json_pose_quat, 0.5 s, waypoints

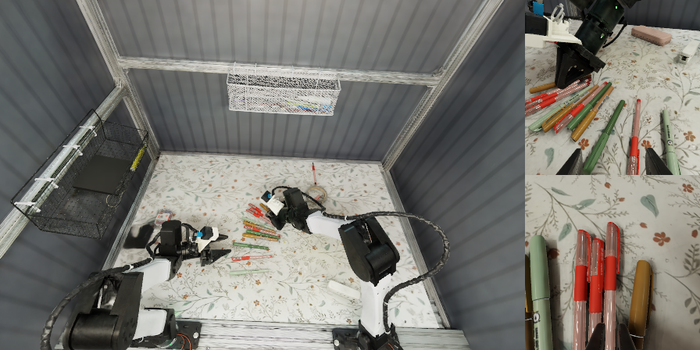R 420 2 21, 41 60 -69, 84 -55 2, 11. L 253 150 97, 31 -92 -24, -95 -32 0, 50. Camera -69 31 871, 63 0 -77, 4 -100 2
{"right": {"position": [0.420, 0.002, 0.021], "rotation": [0.180, -0.806, -0.442, -0.351], "gripper": 0.011}, "left": {"position": [0.253, 0.150, 0.097], "rotation": [0.360, 0.641, -0.460, 0.498], "gripper": 0.050}}

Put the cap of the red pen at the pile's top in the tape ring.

{"right": {"position": [0.411, -0.006, -0.009], "rotation": [0.176, -0.822, -0.439, -0.318], "gripper": 0.020}}
